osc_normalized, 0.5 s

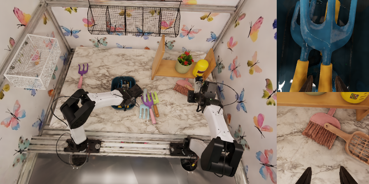R 301 -335 128, 63 2 -78, 2 -100 -1, 46. L 297 68 42, 48 9 -87, 15 -99 -2, 38. Camera -126 -6 914, 48 0 -88, 3 -100 2

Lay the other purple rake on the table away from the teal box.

[0.000, 0.000, 0.000, 0.000, 0.000, 0.000, 0.01, -0.051, -0.062, 0.323, -0.002, -0.003, 0.001, 0.19]
